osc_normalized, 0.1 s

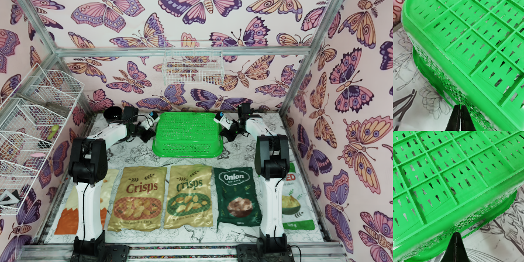R 540 -189 58, 32 55 -77, 85 -53 -2, 0. L 546 169 56, 43 -47 -77, -72 -70 2, 0. Camera -112 -54 895, 63 0 -78, -1 -100 0

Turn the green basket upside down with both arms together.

[-0.004, 0.001, -0.003, 0.000, 0.000, 0.000, 1.00, 0.000, -0.004, 0.001, 0.000, 0.000, 0.000, 1.00]
